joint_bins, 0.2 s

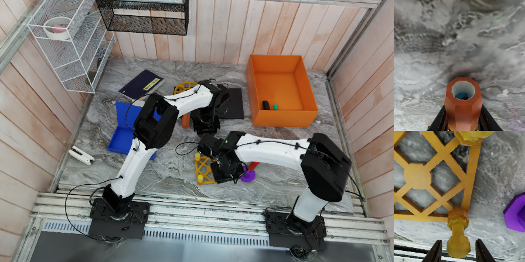R joints 63 98 63 -56 2 44, 135 -58 49, 0 -4 -100, 30 -95 4, 37. L joints -38 135 110 -72 9 -49, 318 22 23, -18 -3 -98, 19 -98 -1, 29. Camera -186 33 894, 52 3 -85, 7 -100 1

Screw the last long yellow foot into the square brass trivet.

127 123 138 113 127 128 105 128 128 128 128 128 128 0
